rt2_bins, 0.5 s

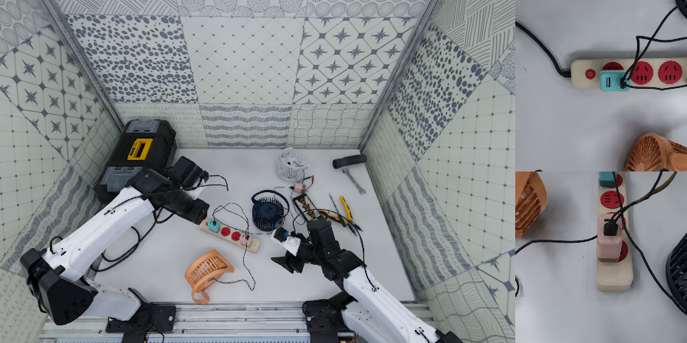R 180 -122 116, 31 73 -61, 92 -39 -1, 61. L 266 144 216, 26 -11 -96, -42 -91 -1, 64. Camera -100 -50 884, 62 0 -78, 0 -100 0

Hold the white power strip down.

0 125 125 143 123 130 128 78 127 128 129 129 127 128 67
